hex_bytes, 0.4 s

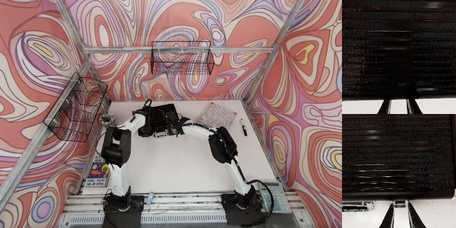R 18 852 553, -10 88 47, 97 -2 23, 21. L -160 843 511, -3 99 13, 97 0 24, 21. Camera 892, 0 77 64, 100 0 0

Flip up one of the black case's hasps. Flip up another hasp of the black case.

7FD80F80980580B812A5C7FB8097FC7F381C7EF9EE
